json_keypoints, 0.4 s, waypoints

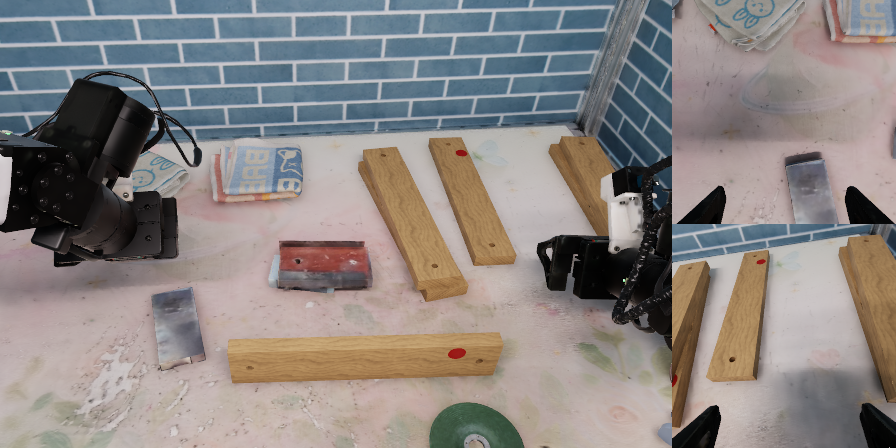R 374 -330 78, 87 11 -48, 7 -99 -10, 94. L 348 208 119, 61 5 -79, 11 -99 2, 79. Camera -124 1 561, 75 -4 -66, -3 -100 3
{"right": {"points": [269.5, -343.0, 136.0, 369.7, -273.1, 84.1, 378.1, -385.9, 72.8]}, "left": {"points": [274.9, 201.8, 214.2, 353.1, 158.8, 120.0, 342.4, 257.0, 118.1]}}

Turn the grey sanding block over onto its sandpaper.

{"left": {"points": [270.8, 166.5, 229.4, 319.2, 128.3, 115.3, 294.7, 223.6, 115.4]}}
